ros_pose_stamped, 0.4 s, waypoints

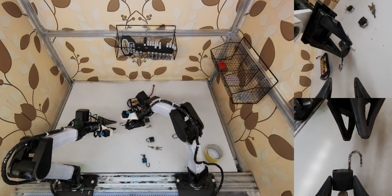R 281 48 93, -26 72 -64, 94 33 -2, 31. L 274 132 111, 30 -85 -43, -67 13 -73, 32. Camera -156 -61 892, 63 0 -78, -1 -100 -1
right_pose: {position: {x: 0.2815, y: 0.0480, z: 0.0932}, orientation: {x: -0.530, y: -0.736, z: -0.236, w: 0.349}}
right_gripper: {position: 0.0314}
left_pose: {position: {x: 0.2739, y: 0.1318, z: 0.1112}, orientation: {x: 0.395, y: -0.746, z: 0.530, w: 0.080}}
left_gripper: {position: 0.0320}

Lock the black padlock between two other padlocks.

right_pose: {position: {x: 0.2835, y: 0.0489, z: 0.0930}, orientation: {x: -0.531, y: -0.737, z: -0.237, w: 0.346}}
right_gripper: {position: 0.0000}
left_pose: {position: {x: 0.2756, y: 0.1278, z: 0.1115}, orientation: {x: 0.391, y: -0.750, z: 0.528, w: 0.077}}
left_gripper: {position: 0.0315}
